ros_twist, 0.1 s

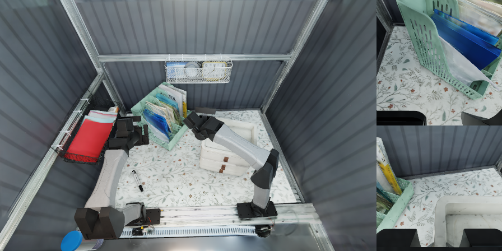R 362 -61 254, 78 -27 -56, -28 -96 7, 14. L 336 296 223, 73 -2 -68, -1 -100 2, 74. Camera -107 54 899, 62 -3 -79, -6 -100 -1

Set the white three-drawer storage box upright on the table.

right_twist: {linear: {x: -0.002, y: -0.009, z: 0.000}, angular: {x: 0.00, y: 0.03, z: -0.01}}
right_gripper: {position: 0.000}
left_twist: {linear: {x: 0.000, y: 0.000, z: 0.000}, angular: {x: 0.00, y: 0.00, z: 0.00}}
left_gripper: {position: 0.074}
